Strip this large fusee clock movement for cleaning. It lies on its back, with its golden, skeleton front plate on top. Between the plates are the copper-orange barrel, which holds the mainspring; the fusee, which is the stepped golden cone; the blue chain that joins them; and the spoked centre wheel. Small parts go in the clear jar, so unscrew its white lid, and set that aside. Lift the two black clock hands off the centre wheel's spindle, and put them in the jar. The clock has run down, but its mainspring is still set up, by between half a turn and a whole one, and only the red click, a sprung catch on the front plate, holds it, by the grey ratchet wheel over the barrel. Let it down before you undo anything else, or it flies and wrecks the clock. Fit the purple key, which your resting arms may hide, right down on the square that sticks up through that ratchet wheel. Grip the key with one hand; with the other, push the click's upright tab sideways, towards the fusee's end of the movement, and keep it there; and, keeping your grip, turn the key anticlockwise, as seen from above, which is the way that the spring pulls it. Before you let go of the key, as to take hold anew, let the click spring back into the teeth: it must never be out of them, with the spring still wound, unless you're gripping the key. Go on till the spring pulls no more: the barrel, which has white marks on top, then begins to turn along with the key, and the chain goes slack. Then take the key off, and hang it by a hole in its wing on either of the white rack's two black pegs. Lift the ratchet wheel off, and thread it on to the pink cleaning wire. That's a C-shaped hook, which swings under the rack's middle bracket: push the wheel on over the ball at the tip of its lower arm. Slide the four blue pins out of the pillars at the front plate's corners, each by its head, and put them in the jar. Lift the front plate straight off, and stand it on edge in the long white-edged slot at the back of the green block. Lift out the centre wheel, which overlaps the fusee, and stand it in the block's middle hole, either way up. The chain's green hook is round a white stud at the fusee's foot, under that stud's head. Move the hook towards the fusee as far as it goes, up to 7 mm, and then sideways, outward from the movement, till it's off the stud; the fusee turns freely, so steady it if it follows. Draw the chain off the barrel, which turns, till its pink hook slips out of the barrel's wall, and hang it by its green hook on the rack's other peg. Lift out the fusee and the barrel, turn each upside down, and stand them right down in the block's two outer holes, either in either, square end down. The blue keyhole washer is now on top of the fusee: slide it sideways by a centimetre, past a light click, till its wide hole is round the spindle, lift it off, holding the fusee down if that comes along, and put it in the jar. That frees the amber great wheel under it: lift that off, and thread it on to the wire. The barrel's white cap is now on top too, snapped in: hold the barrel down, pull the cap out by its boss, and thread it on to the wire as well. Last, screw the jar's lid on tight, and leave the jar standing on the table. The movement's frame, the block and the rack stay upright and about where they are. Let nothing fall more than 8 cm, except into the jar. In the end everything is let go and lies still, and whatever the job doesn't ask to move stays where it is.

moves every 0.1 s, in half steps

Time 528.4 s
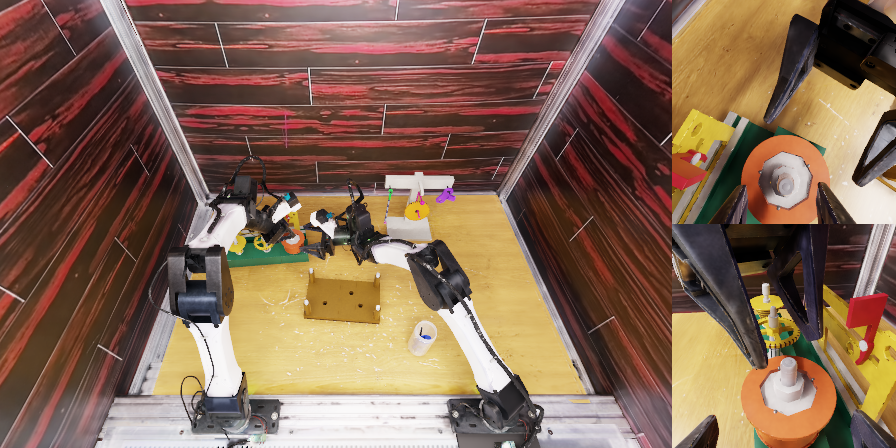C551 R474697395402517507507500600082 L464690397555577533551500414040

L500506500
L500504500
L500504500
L500504500
L500504500
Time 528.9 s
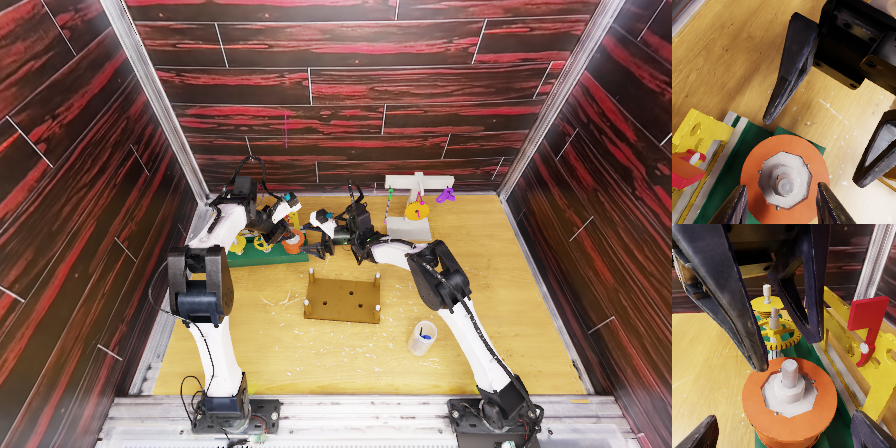C551 R474697395402517507507500600082 L464690397555577533551500414040

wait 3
R501504503 L502504501
R498508504 L504506502
R494518504 L504514500
R488526505 L506518501
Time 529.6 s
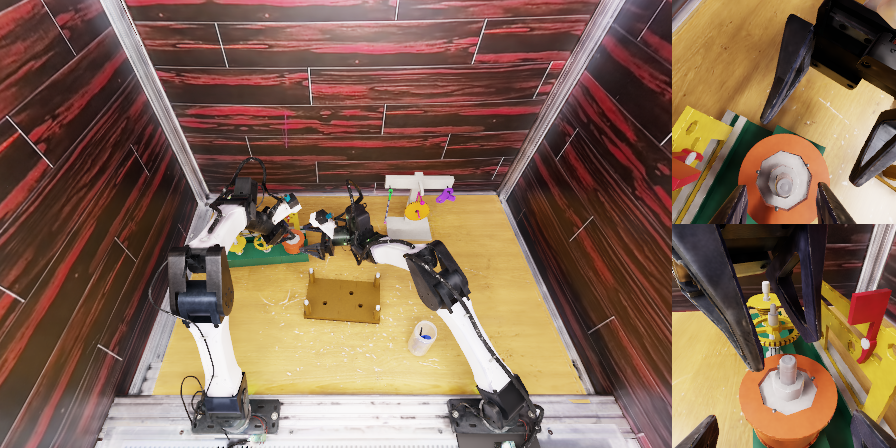C551 R473699395402517507507500600082 L464691396555577532551500414040

R484532505 L508524502
R479532505 L509522505
R482518504 L508518506
R479508502 L506516505
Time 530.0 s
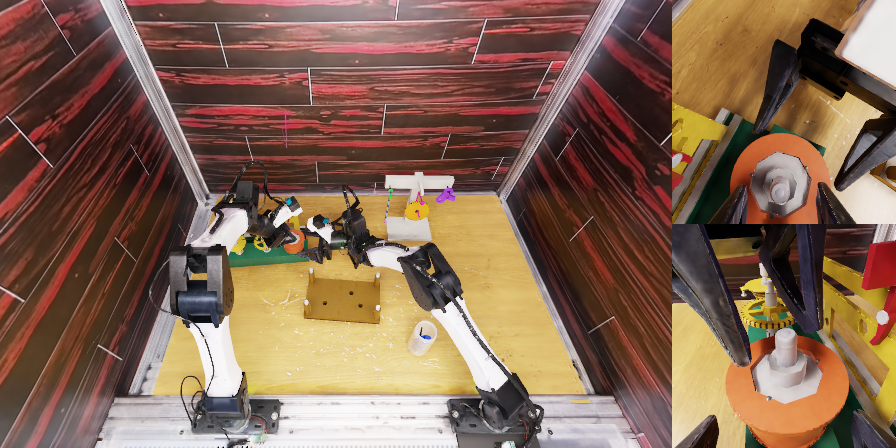C551 R471705396402518506506502600082 L465694396555577533551500414040

R479500505 L504516505
R478500507503504504500 L504518505
R484500505 L505516503
R484504505 L504514505
